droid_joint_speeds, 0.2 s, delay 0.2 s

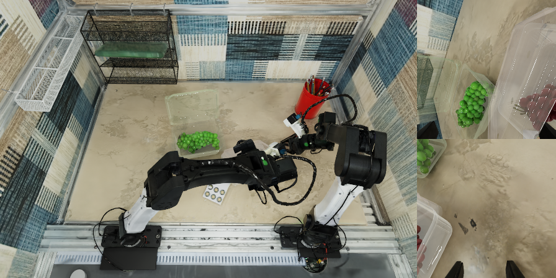R joints -13 103 55 -30 -51 -43, 347 -253 54, 29 72 -63, 65 -63 -42, 38. L joints -76 121 105 -64 -55 -10, 242 -89 166, 80 10 -59, -49 -44 -75, 90. Camera -186 28 925, 54 2 -84, 1 -100 -1

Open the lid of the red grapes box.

[0.23, -0.74, -0.46, -0.01, 0.28, 0.89, 0.58, 0.00, -0.01, -0.02, 0.03, 0.00, 0.00, 0.00]
